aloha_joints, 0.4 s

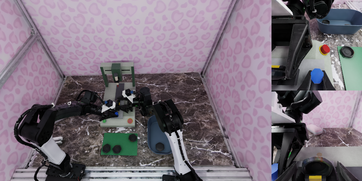R joints 28 136 78 50 -68 -7, 388 81 110, -11 99 -5, 99 11 -2, 67. L joints -13 97 49 -8 54 52, 313 86 96, 11 -87 -48, -99 -12 0, 19. Camera -123 -116 898, 62 10 -78, 12 -99 -3
[-0.231, 1.700, 0.854, -0.145, 0.948, 0.907, 0.20, 0.487, 2.369, 1.353, 0.870, -1.184, -0.120, 0.71]

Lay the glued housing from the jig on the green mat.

[-0.231, 1.700, 0.854, -0.145, 0.948, 0.907, 0.15, 0.488, 2.371, 1.354, 0.878, -1.182, -0.117, 0.69]
